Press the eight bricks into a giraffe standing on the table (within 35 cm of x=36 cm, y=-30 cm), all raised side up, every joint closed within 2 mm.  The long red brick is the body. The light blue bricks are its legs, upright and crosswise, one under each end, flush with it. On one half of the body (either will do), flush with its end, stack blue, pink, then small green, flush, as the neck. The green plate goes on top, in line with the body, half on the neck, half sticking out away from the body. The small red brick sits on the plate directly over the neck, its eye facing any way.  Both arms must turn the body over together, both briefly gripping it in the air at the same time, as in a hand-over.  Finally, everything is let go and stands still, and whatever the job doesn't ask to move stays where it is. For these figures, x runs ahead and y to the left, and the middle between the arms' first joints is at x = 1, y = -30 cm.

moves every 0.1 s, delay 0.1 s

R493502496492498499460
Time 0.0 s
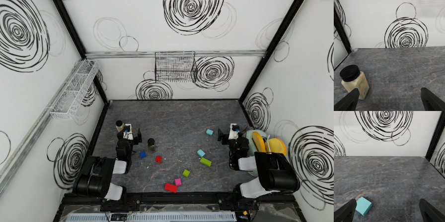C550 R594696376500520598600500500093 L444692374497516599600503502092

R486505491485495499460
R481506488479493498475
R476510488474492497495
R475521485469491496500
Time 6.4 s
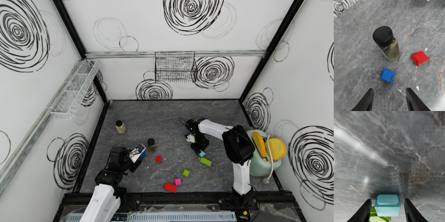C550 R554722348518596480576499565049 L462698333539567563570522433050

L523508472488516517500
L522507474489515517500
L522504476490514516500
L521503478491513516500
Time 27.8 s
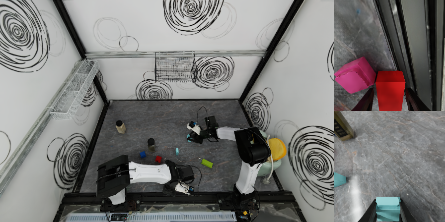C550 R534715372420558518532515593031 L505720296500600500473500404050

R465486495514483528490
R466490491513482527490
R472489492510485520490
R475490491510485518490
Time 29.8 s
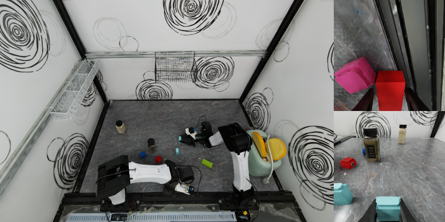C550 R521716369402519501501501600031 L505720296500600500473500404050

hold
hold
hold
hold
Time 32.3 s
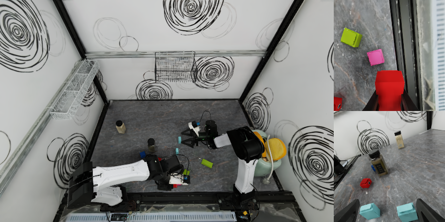C550 R524702364402517504510537592084 L504701297532595496491498400031

R513473494477509506500 L509457504491487474490
R514474494477509506500 L514459513492488472490
R514474494477509506500 L517461519493490471490
R514473494478509507500 L521466528494491470490
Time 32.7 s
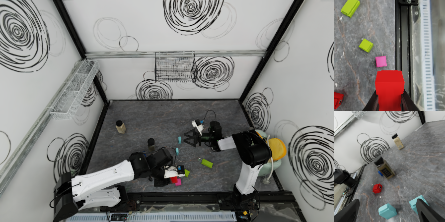C550 R527696361401515509516559579084 L504690300553585495504492400031

R514473494478508507500 L525469534496493468490
R513474493478508508500 L527472538498496467490
R513475494478508508500 L528472540500497465490
R510480496484506506500 L525474529502500472490
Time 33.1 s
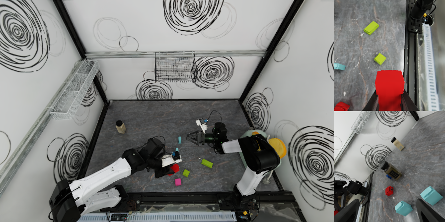C550 R531690358402511513517579559084 L508686313574567499514483403031

R510479496485505506500 L525473529504501472490
R511479496485506507500 L526469533505502471490
R510482495488505506500 L521473532505501474490
R510481495487505506500 L521473534507501474490
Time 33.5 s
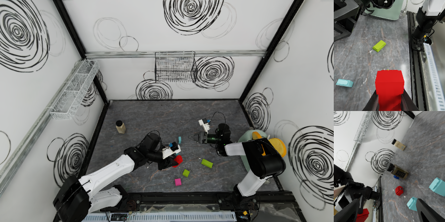C550 R533686357402510516516588545084 L513685321584554501514480403031

R510479496487505507500 L521469535509502472490
R510480496488505506500 L519469534509502474490
R510480495488505507500 L519469537511503474490
R510481495487505507500 L519465537513504474490
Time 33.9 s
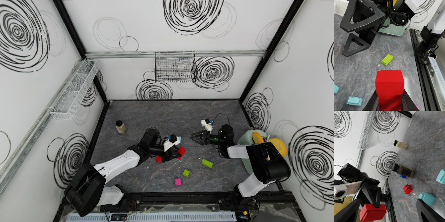C550 R535682355402507518513594531084 L518684332593538503512479403031

R510482494487505507500 L517466537514504475490
R510481495488504507500 L515464534515504477490
R508481496489504506500 L513459530517504478490
R508483496491503506500 L512457526517504481490
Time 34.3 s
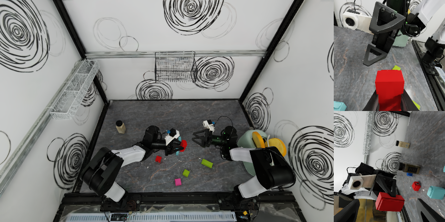C550 R537679353402505520508598516084 L522684342597523504508481402031

R507485496492503505500 L509461522515504483490
R506489497494503504500 L507466517513503486490
R504489498495503504500 L505472514511503489490
R502489498496502503500 L504475511510503491490
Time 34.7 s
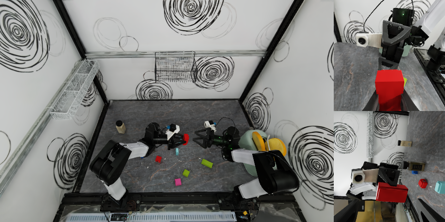C550 R538676352402503521505600506084 L525679349599511503505488401031

R501490499497503503500 L503476511510502491490
R500490499497503503500 L503478511509502492490
R500491500497503503500 L503481512509502492490
R499492499497502503500 L502481511508501493490
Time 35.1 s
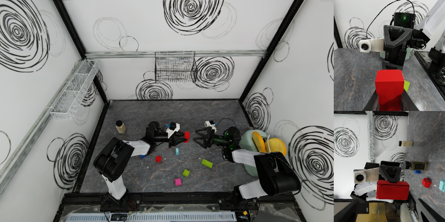C550 R538674352403502523503600501084 L526677351600507502503491400031

R500493498 L501482508507501494490
R500493498 L499482505506501495490
R501493498503501502500 L499483504506501495490
R501493498503501501500 L499484504506501496490
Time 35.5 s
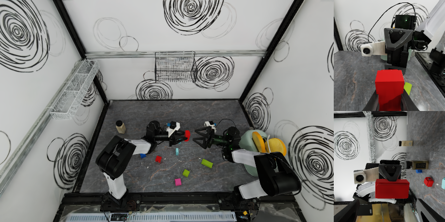C550 R538674353403502524501600496084 L527677353600505502502493400031

R501493498504501501500 L499485504506500496490
R500493498504501501500 L500487503505500497490
R500496499 L500492502503500497490
R500498499 L500495501
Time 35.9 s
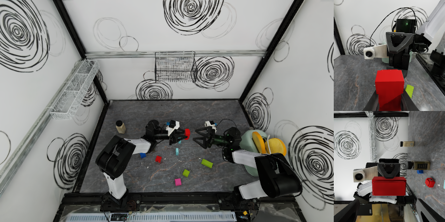C550 R538673352403501525501600498084 L527674354600502502502497400031

L500498500
hold
hold
hold
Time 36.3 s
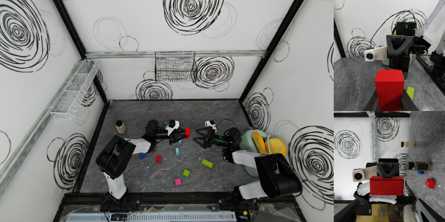C550 R538672352403500525500600500084 L527672354600500501501498400031

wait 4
R491499502499499499500
R484498504
R483497505
R485496509501500499500
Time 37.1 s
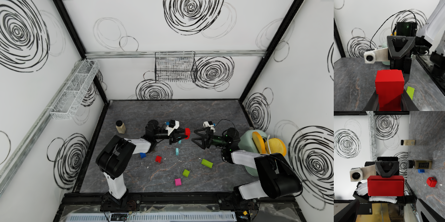C550 R535672351403501523501600498084 L527673354600500501501498400031

R488498511
R488500511501500498500
R489502510
R492502510
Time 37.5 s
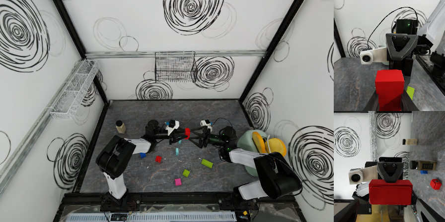C550 R531671352403501522501600500084 L527673354600500501501498400031

R492503509
R491504509
R490503510
R492503509
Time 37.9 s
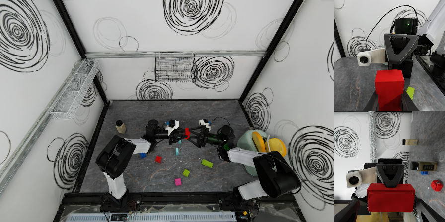C550 R528671352402501522501600500084 L527673354600500501501498400031

R495502509
R497502508
R498502507
R498502507
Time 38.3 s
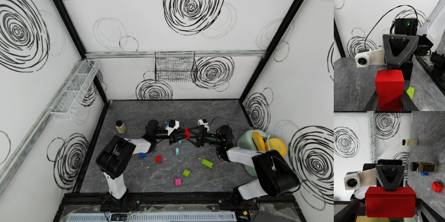C550 R527671353403501523501600500084 L527673354600500501501498400031

R498502507
R498502505
R499502503
hold
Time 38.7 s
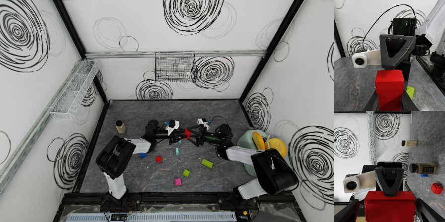C550 R527671354403502523502600500084 L527673354600500501501498400031

hold
hold
R500500500500500500460
R500500500500500500460
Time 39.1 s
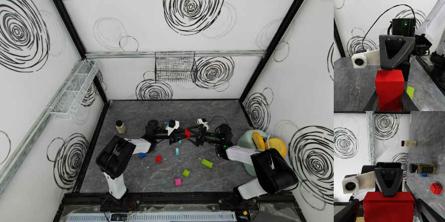C550 R527672354403502523502600500066 L527673354600500501501498400031

R500500500500500500460
R500499499500500500460
R500499500500500500460
R500499500500500500460
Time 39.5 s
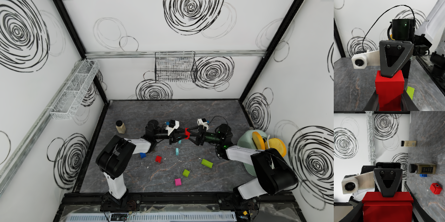C550 R527672355403503523503600499063 L527673354600500501501498400031

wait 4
L499501500500500501519
L500501500500500501519
L500501500500500501518
L500498499
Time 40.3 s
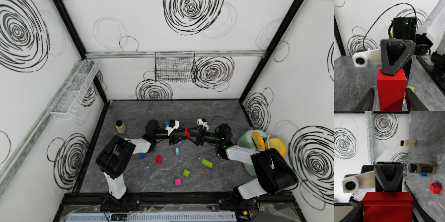C550 R527672355403503523503600499063 L527674354600501502502496400048

L500496500
L500496500
L500496500
R511501498500502499490 L488496500
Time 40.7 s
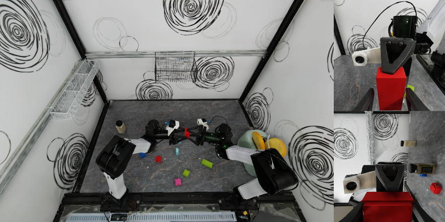C550 R527672355403503523503600499063 L527674354600502502502497400049

R521503496499504497490 L475495501501499499500
R521509499498507492490 L465492509501495499500
R516518502495509488490 L460483518503491498500
R508526504492509487490 L466479519504491498500
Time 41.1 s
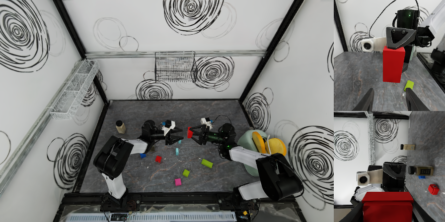C550 R531670355404505528506600501063 L520675356600503506506495400049

R504530508491509485490 L468480521502490498500
R502527509492509483490 L469484523501490499500
R501522509494509483490 L468485525500489500500
R502520508495508482490 L468483528500489500500
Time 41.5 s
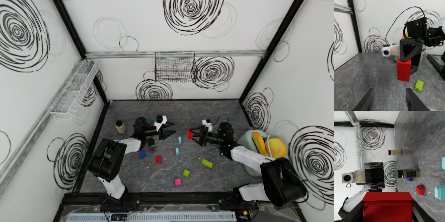C550 R532677358409520535519598493063 L509671364599501517517498402049

R502522508495507481490 L468479530501488499500
R503522508495506481490 L470476530502489499500
R502524508495506479490 L469476531502488499500
R502528509494506476490 L468475532502487499500
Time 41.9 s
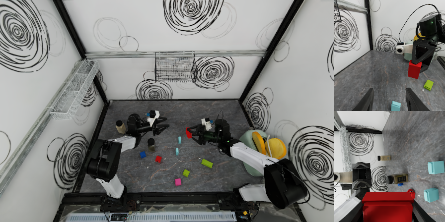C550 R531680361416536540534593489063 L500669372596502528528496404049

R503527506494504481490 L476478524502490499500
R505530506494503478490 L479479522502491499500
R506532506493503476490 L481480520502492499500
R503531508494501473490 L485481516503493499500
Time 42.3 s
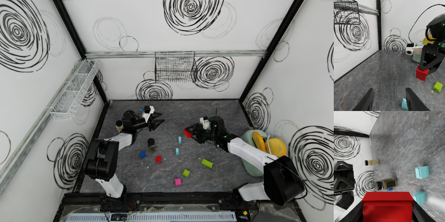C550 R530684364426552542551585486063 L493666379593502536536496407049

R503531507494500471490 L489484512503495499500
R506532506494500470490 L494487507502497499500
R507533504493499469490 L496487506502497499500
R508533503493497469490 L496487506502497499500
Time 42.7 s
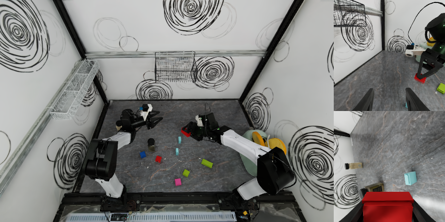C550 R528689368441570540571569485063 L490665381592502539539496408049

R509533502493496469490 L496487506502497499500
R510532501493495469490 L496488505502498499500
R511531500493495469490 L497490503
R511529500493494470490 L498494501
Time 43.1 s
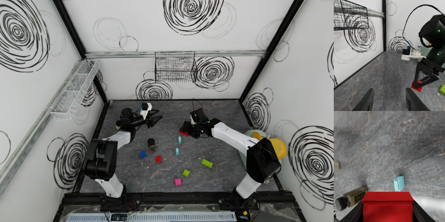C550 R527694371459584536587547487063 L490663382591501541541497409049

R512529499493493470490 L499497499
R513524496494495477490 L500499499
R513524494494495478490
R513522494493495479490
